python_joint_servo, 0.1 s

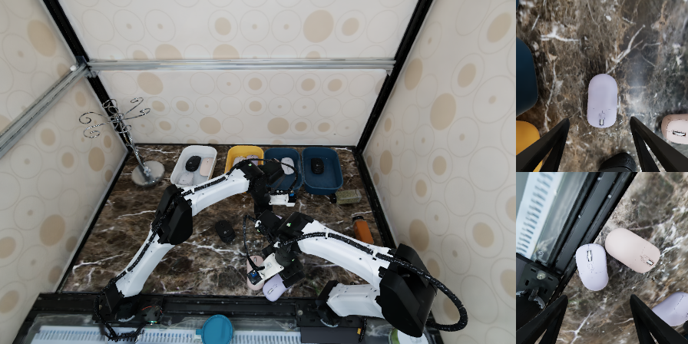R joints 50 69 45 -65 -7 -72, 98 -153 91, -9 10 -99, 84 54 -2, 83. L joints -51 141 130 -66 10 37, 314 -124 75, 1 -28 -96, -100 -3 0, 83. Camera -167 -97 858, 66 2 -75, 2 -100 0
right.servo_j([0.872, 1.202, 0.785, -1.130, -0.125, -1.260])
right.gripper.move(0.083)
left.servo_j([-0.897, 2.468, 2.267, -1.150, 0.174, 0.639])
left.gripper.move(0.083)

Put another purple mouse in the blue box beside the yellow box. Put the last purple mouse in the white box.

right.servo_j([0.967, 1.157, 0.734, -1.112, -0.090, -1.254])
right.gripper.move(0.084)
left.servo_j([-0.903, 2.467, 2.286, -1.167, 0.197, 0.690])
left.gripper.move(0.084)
